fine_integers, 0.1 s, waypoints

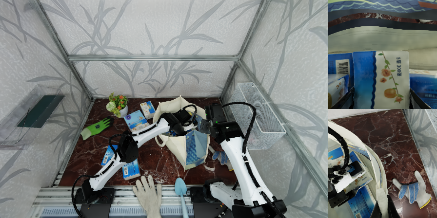R 272 -301 273, 60 -17 -78, -23 -97 3, 8. L 330 -196 87, 15 -41 -90, -94 -34 0, 67. Camera -124 -60 881, 65 -1 -76, -1 -100 0
27237,-30124,27343,28562,-3269,9864,762,32980,-19603,8679,23214,-16315,5349,6749

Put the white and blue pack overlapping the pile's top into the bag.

27268,-30114,27329,28569,-3288,9992,28,32964,-19580,9601,23215,-16324,5239,6774
